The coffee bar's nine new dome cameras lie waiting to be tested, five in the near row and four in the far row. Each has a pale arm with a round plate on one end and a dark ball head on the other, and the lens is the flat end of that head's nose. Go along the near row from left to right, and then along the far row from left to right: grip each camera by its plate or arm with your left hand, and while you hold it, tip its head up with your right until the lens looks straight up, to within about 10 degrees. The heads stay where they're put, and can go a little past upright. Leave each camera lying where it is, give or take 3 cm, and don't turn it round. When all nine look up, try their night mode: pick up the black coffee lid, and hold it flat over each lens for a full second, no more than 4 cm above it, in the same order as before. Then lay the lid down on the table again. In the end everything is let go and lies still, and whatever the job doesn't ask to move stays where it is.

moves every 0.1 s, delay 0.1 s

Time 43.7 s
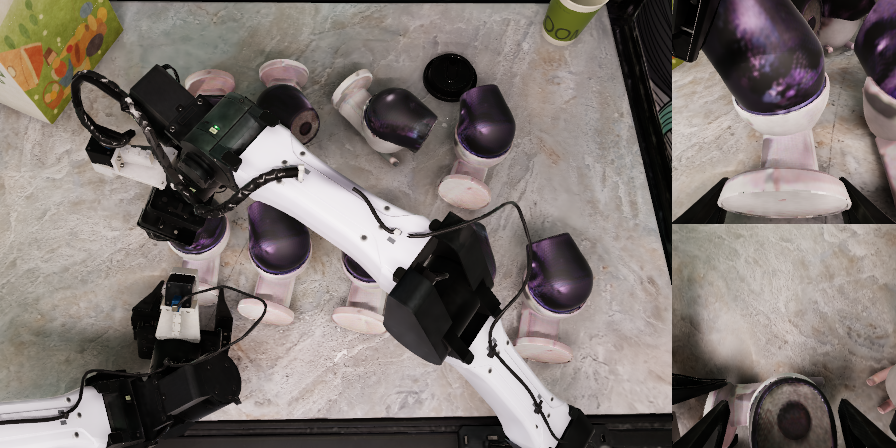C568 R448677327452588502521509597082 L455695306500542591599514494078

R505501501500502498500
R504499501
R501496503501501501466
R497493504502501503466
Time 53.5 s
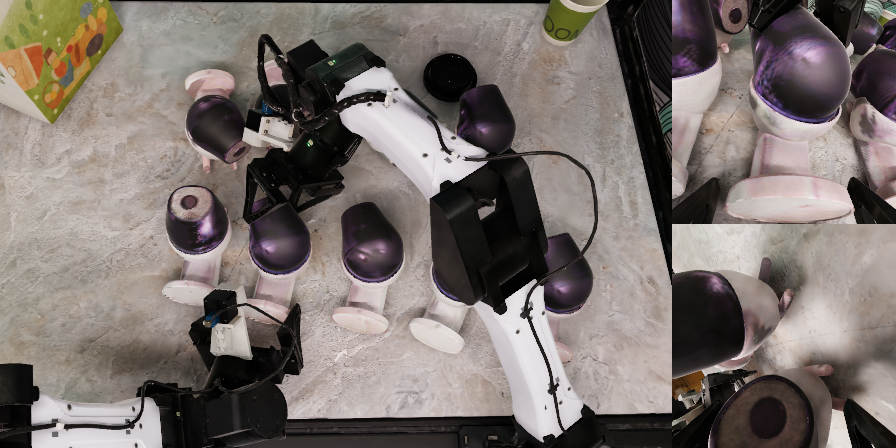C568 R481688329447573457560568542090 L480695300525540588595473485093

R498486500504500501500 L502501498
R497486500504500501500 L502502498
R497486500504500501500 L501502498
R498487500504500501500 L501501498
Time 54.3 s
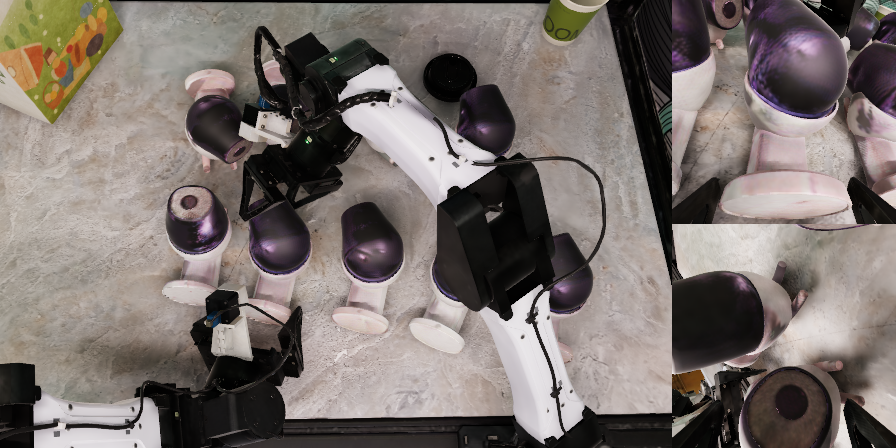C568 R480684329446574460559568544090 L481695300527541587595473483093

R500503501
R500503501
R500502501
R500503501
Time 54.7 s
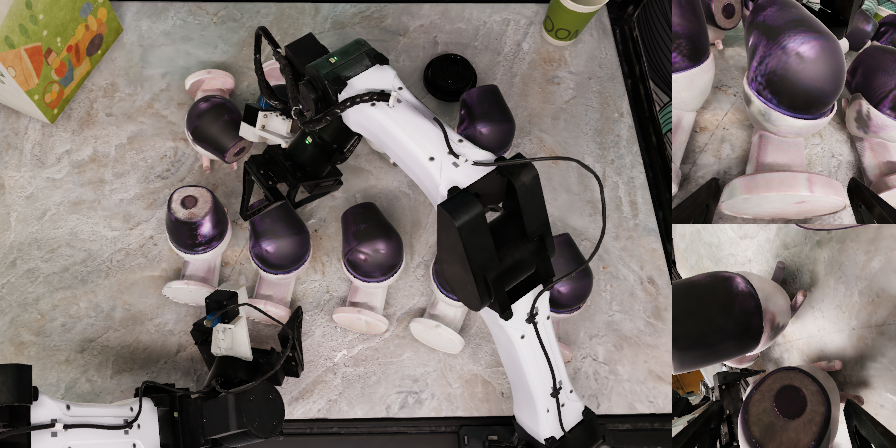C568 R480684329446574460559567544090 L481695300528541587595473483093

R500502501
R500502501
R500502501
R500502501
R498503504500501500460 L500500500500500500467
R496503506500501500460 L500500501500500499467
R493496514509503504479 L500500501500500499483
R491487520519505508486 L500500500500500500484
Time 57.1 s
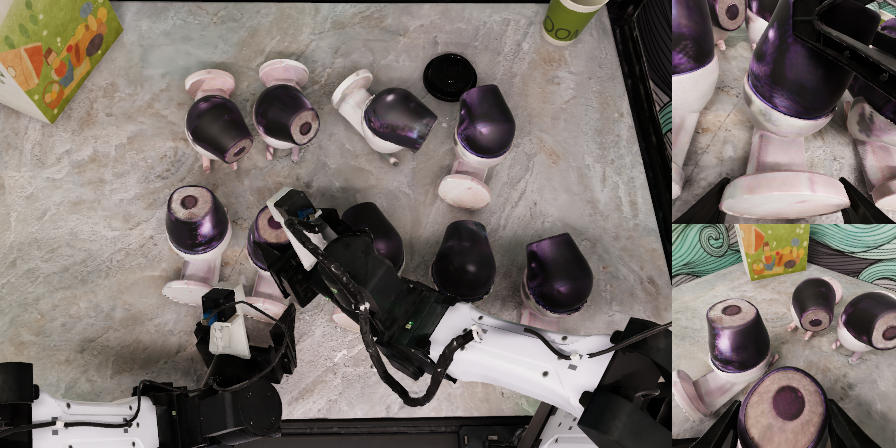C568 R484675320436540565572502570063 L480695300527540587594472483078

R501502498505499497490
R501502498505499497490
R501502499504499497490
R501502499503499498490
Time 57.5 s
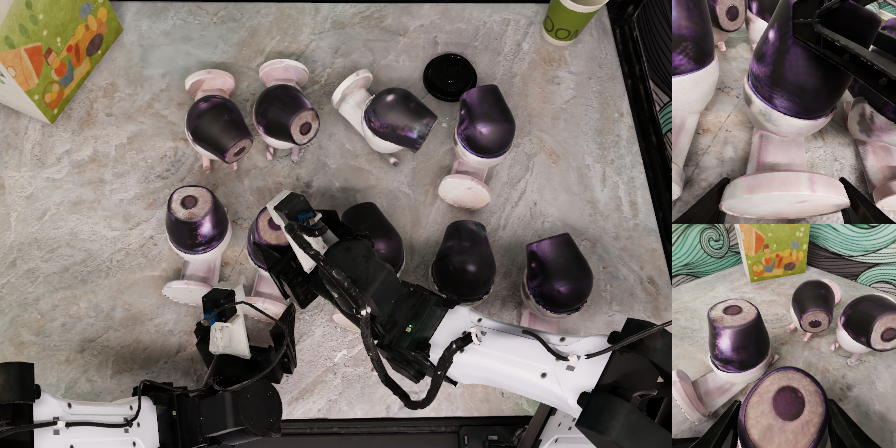C568 R484675320436539566572500570063 L480695300527540588594472483078

R501502500
R501502500
R501502500
R501502501
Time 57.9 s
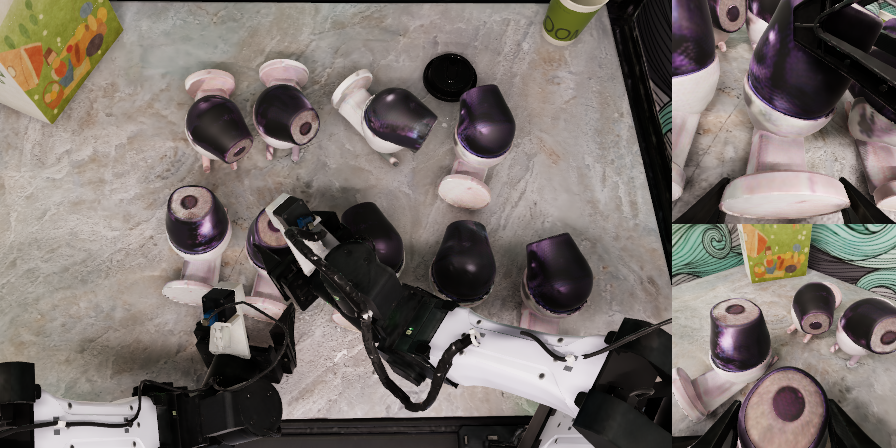C568 R484675319435538566571498570063 L480695300527540588595472484078

R501502501
R501498500500500500532 L501499500500500499490
R501494499501500501532
R504493497498501501521
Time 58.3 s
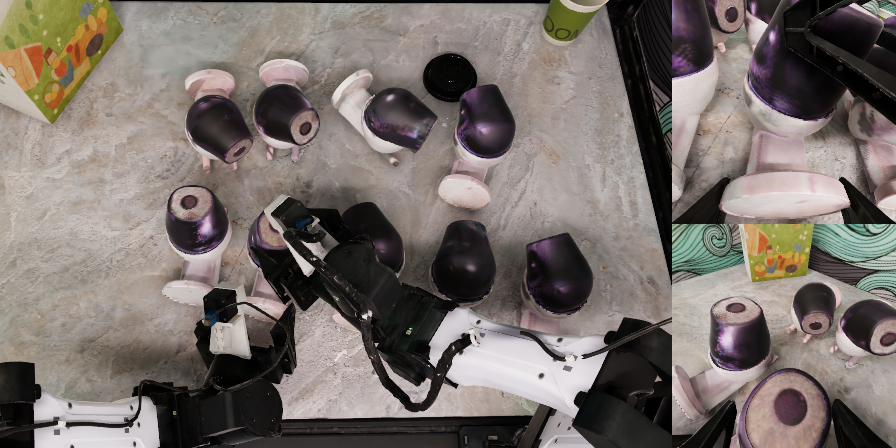C568 R484675319436538566570495571083 L480695300527540588595474482078

R506491495496502501500 L499499501499498496490
R511483489494502501500 L498499501499497494490
R515473486493502501500 L498499501499497494490
R517471486490502498500 L497500501499497495517
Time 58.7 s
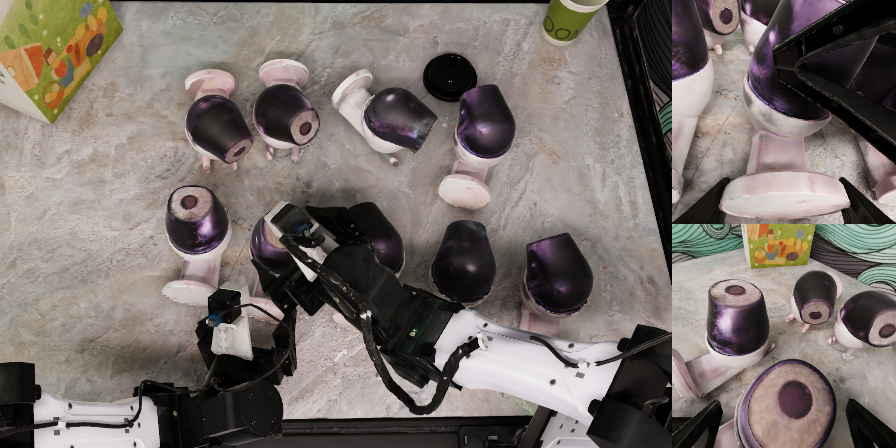C568 R487676317438544565569491572093 L480695300528540587595476481078

R518477489485502494500 L496500500499497496517
R516481493482502492500 L494497497499497497514
R517484493480502491500 L492495495
R518488495479502492500 L491491493
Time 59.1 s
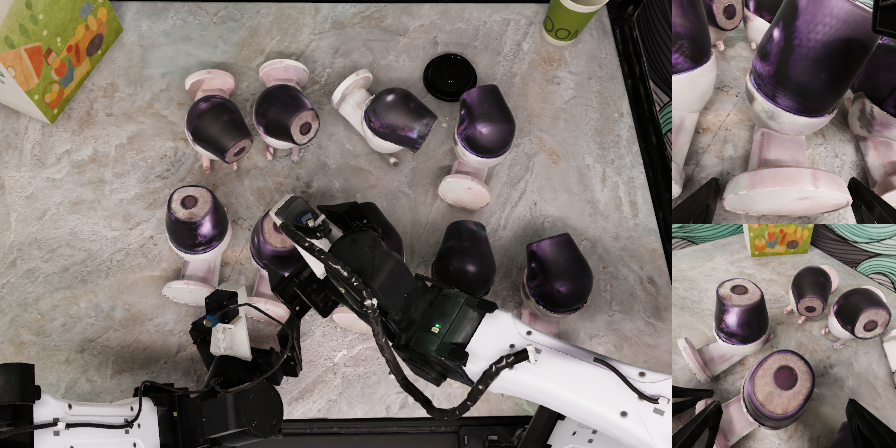C568 R491669315443555561568490573093 L480695299528541587595474482093

R517490494480502493500 L489488493501497499500
R518492494479502494500 L487488492502496500500
R519495493478502493500 L486489492502495500500
R522498494474502493500 L485489491502495501500
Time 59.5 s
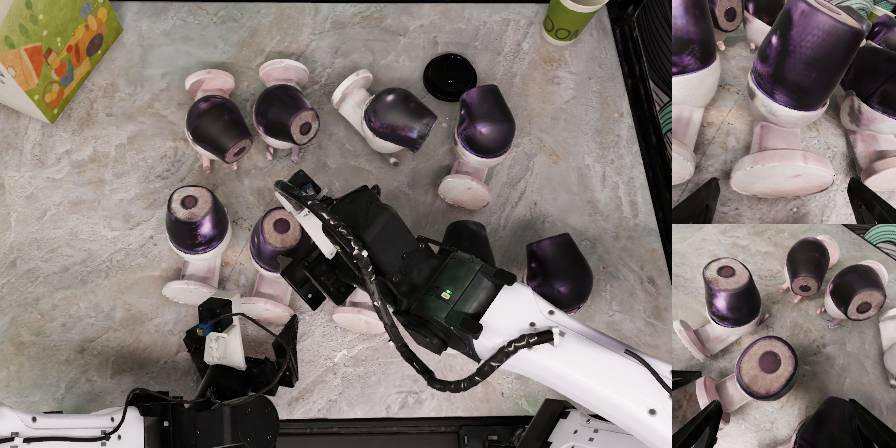C568 R496667316450570552567493574093 L479692296529541586594473481093

R524500493471503492500 L485488491502494501500
R528501494467504492500 L484485487502494502500
R530503493463505492500 L483484485502494503500
R534506495458507494495 L495480479502497504500
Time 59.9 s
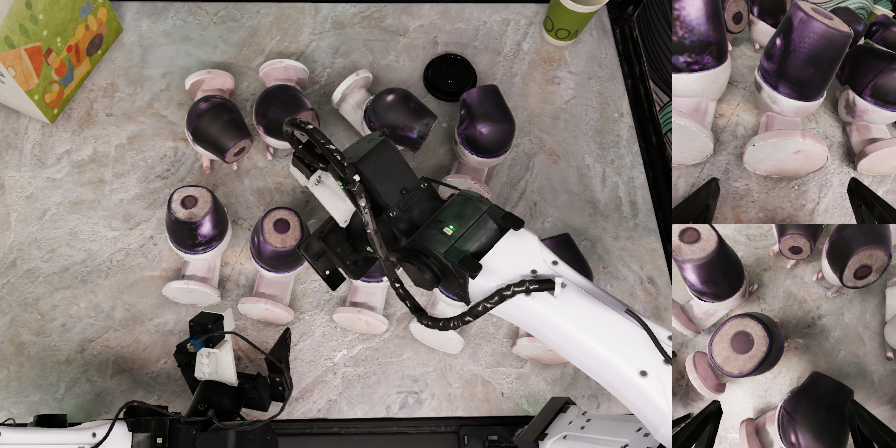C568 R503668319461586534568502573094 L477690291528542586595474482093

R535508496454509495495 L507477475502498506500
R532509497451513498495 L539475485502500506500
R526509497450516500500 L564476498502501507500
R517509496452519503500 L571484519503500507500
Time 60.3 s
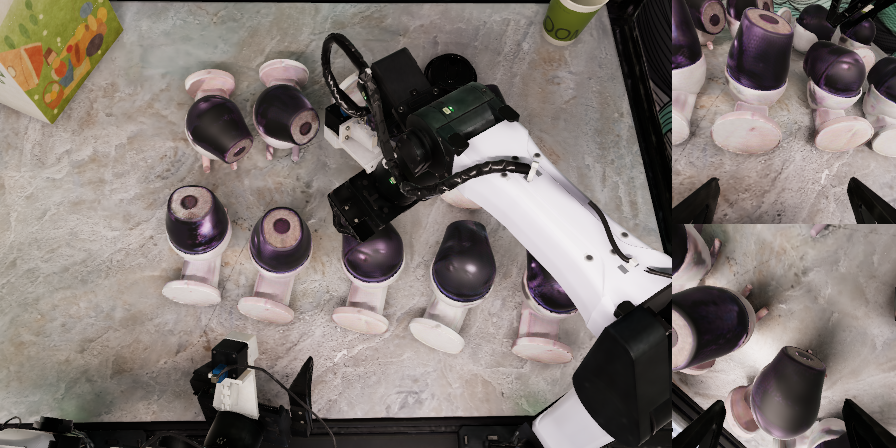C568 R513673326471596501576523561088 L488683282530544585595477479093

R509508497454521504500 L572489530504501508500
R502505495466517504500 L549501530504500508500
R497503495476514503500 L530509524503499508500
R496494490485511503500 L512508513502500505500
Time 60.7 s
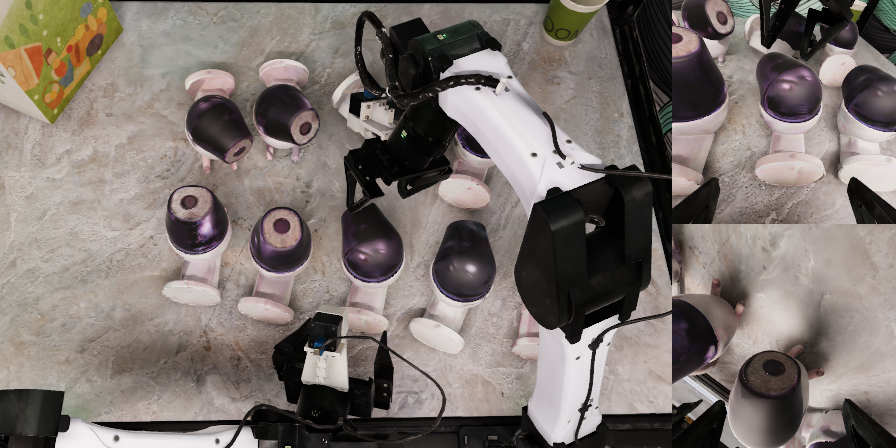C568 R518682332469591471582541540087 L508682290524544587597485481093

R495488492490510503500 L505502507
R496486493492509502500 L503497504
R496486494493509501500 L503496503
R497487494493509501500 L502496503
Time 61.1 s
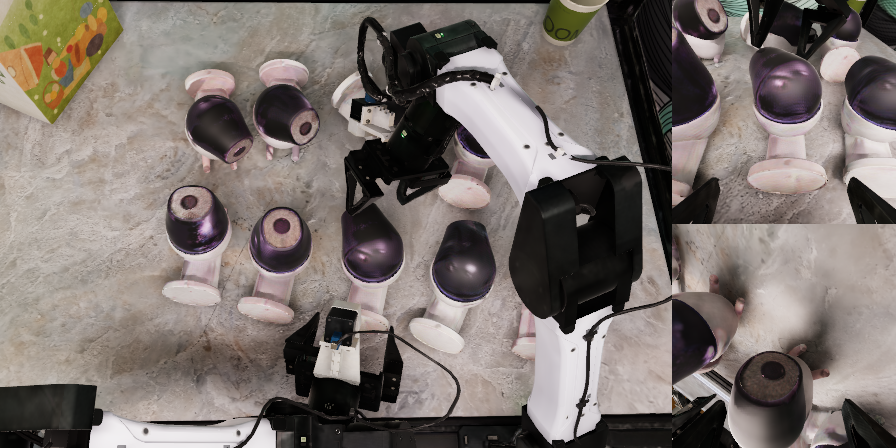C568 R517683331467589467582544537087 L509684291523544587597489480093

R497488494493509501500 L502496504
R498490494494508501500 L502496503
R498493496496506500500 L501497503
R500495498498504500500 L501497501
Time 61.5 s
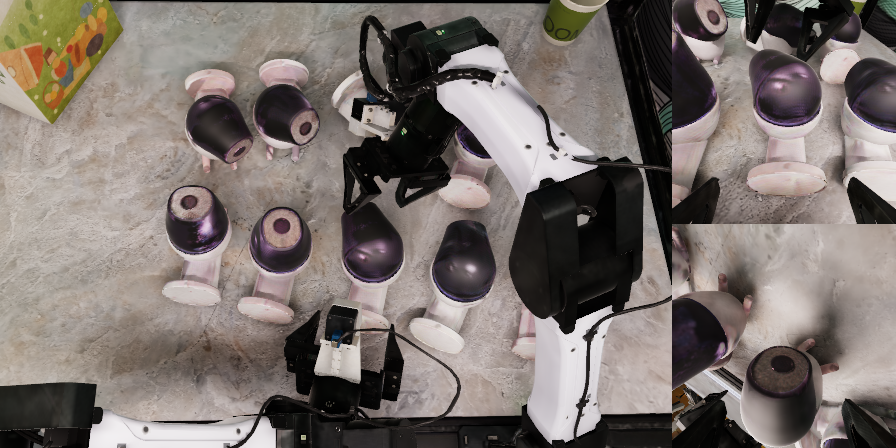C568 R516681329465587465583546531087 L510684292523544587597489480093

R500496500 L501498501
R501497501
R501498501
R501498501
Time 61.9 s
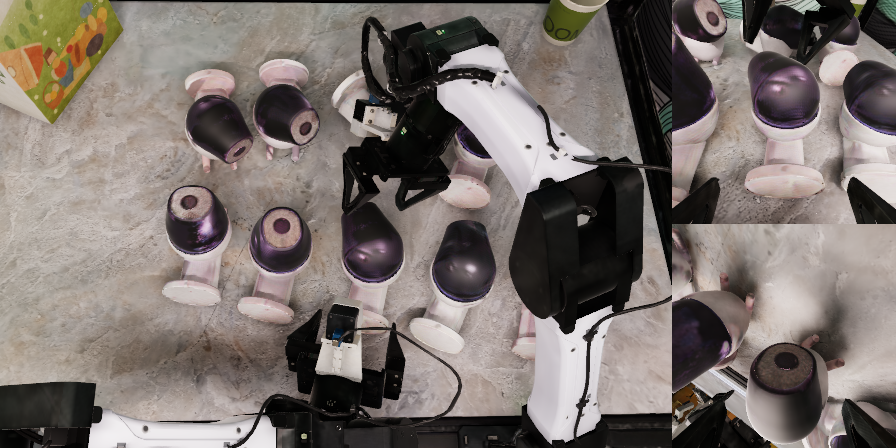C568 R516680329464586464584547527087 L510683292523544587597488480093

R501498501
R500498501
R500498501
R500498501
R500498501
R500498501
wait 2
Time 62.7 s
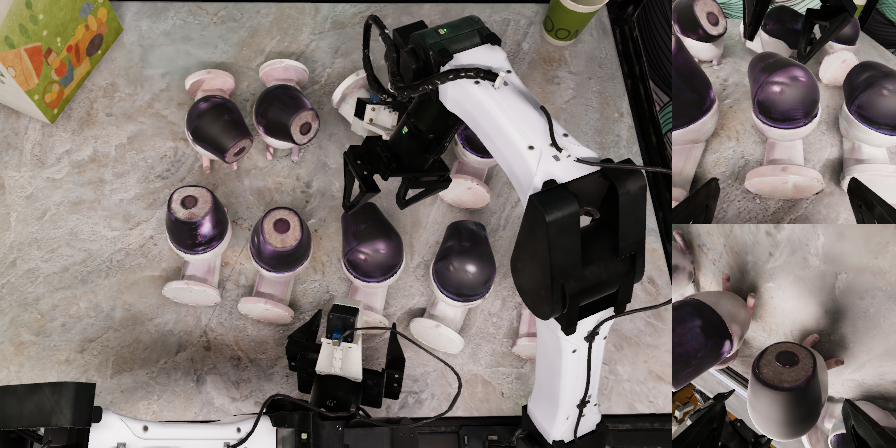C568 R516679329463586465584547527087 L510683292523544587597488480093

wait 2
R494506501503501500500 L505509504501500498500
R488512502506502500500 L510519508501501496500
R487519498504502499500 L509528510500501498500
R487525494501501499500 L505535510
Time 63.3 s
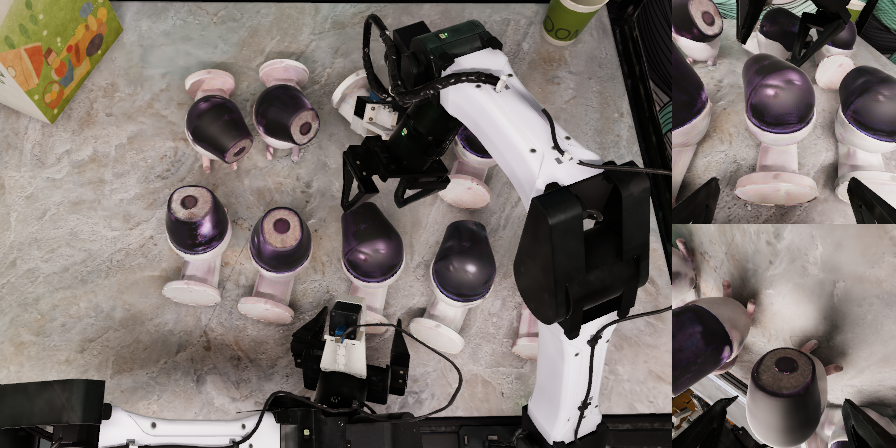C568 R515681330462587468584547528087 L512685294524542587597485480093

R491525492498501498500 L500533507499501503500
R496523491496501497500 L499529504499501504500
R498515494496501498500 L498522501499501504500
R498511495497500498500 L497516499499502503500
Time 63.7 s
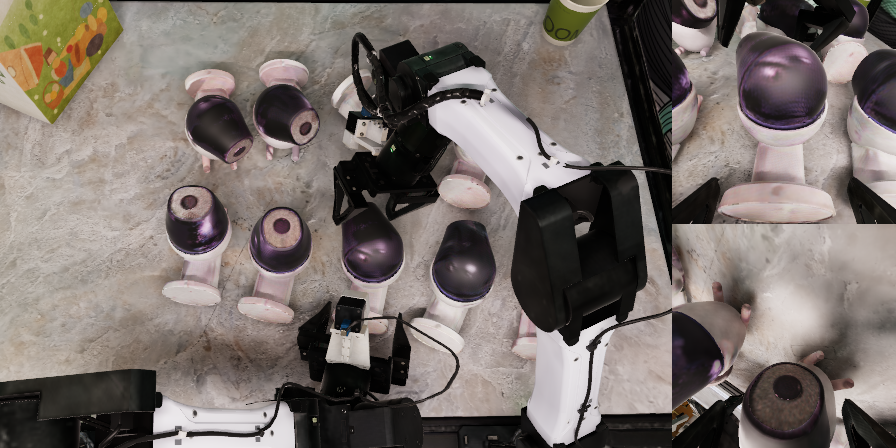C568 R513686327463587468585546527087 L513692297523542588597486481093

R499509495497500498500 L496512499499502502500
R499509495497500498500 L496511498
R499509495497500498500 L495511498499501503500
R499509495497500498500 L495511498498501503500
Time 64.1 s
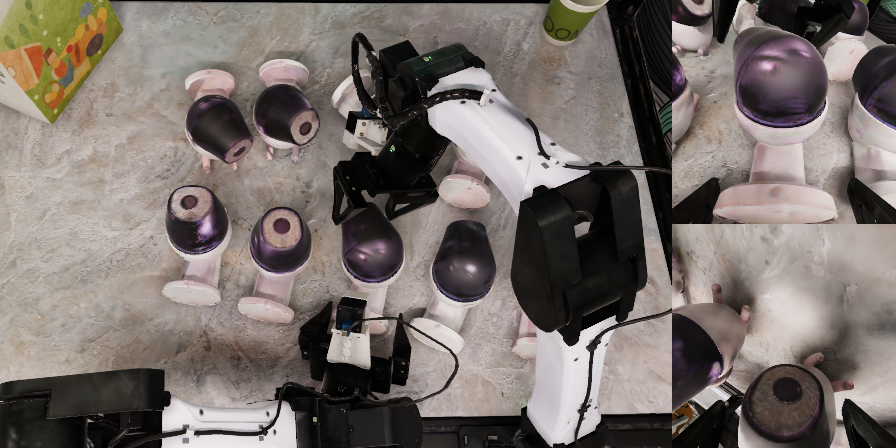C568 R513686328463587468585546527087 L514693297524541588597486481093

R499509495497500498500 L495511498498501503500
R500507497 L496509498
R500506498 L498506499
R501506499 L499502500
